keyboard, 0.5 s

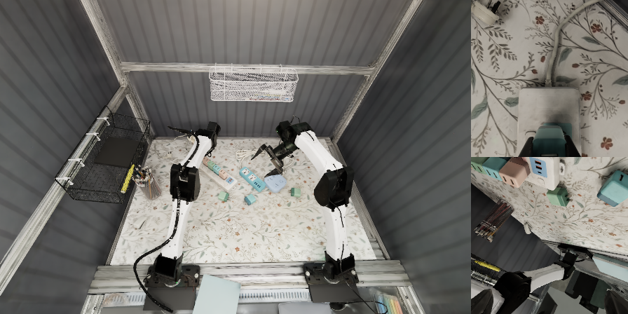R 116 677 495, -75 62 -24, 61 49 -63, 94. L -186 798 670, -43 83 35, 65 2 76, 25. Camera 887, 1 78 63, 100 -1 0

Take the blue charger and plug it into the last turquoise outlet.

L> d1 f21 s2 k1 x25
